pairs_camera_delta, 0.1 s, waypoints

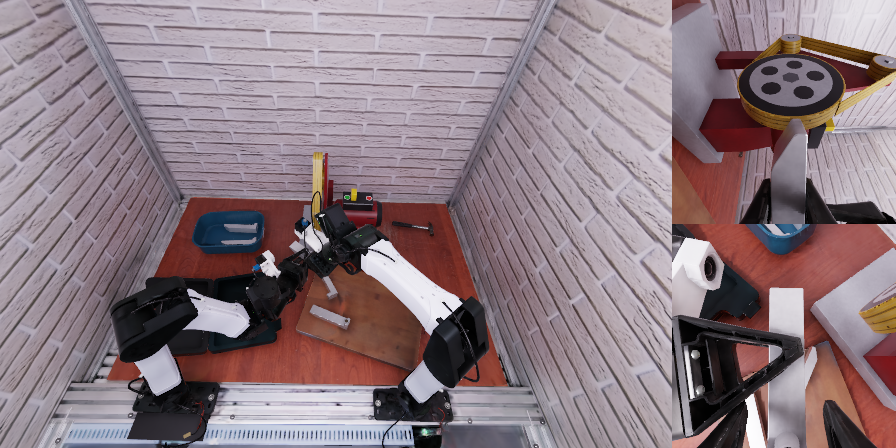R -51 96 797, -44 25 86, 61 -62 50, 52. L -88 89 832, 42 -70 58, 3 -63 -78, 19. Camera 887, 3 -65 -76

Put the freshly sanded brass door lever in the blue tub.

R: position x=+18 y=+23 z=-24 rotation rx=-3.8 ry=-2.7 rz=-2.6 grip=-1 | L: position x=+0 y=-4 z=-5 rotation rx=+1.0 ry=+1.0 rz=-0.4 grip=-19
